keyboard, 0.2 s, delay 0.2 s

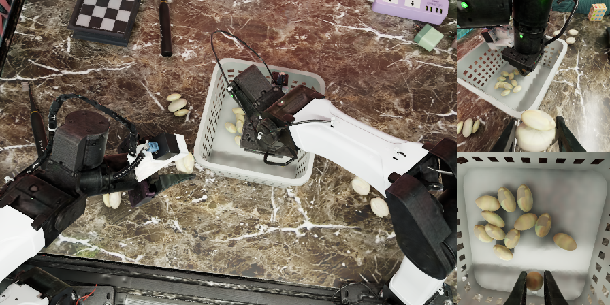R 65 831 311, -6 98 21, 98 10 -16, 17. L -84 716 228, 81 52 28, 29 8 -95, 40. Camera 883, -1 94 33, 100 1 0

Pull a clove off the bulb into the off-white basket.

R> r1 z13 L> d1 x40
